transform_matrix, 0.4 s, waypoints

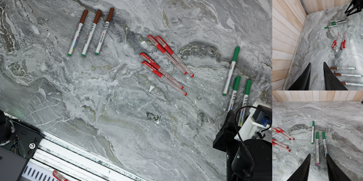R 274 -224 77, 79 10 -61, 9 -99 -5, 39. L 458 173 212, 24 -75 -61, -96 -9 -26, 29. Camera 145 -10 746, 13 6 -99, 41 -91 0
right matrix: 0.610 0.092 0.787 0.274 0.019 -0.995 0.101 -0.224 0.792 -0.046 -0.608 0.077; gripper: 0.039
left matrix: -0.142 -0.961 0.237 0.458 -0.651 -0.090 -0.754 0.173 0.746 -0.261 -0.612 0.212; gripper: 0.029

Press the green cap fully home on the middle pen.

right matrix: 0.629 0.098 0.771 0.263 0.030 -0.994 0.102 -0.224 0.777 -0.041 -0.628 0.076; gripper: 0.040
left gripper: 0.030
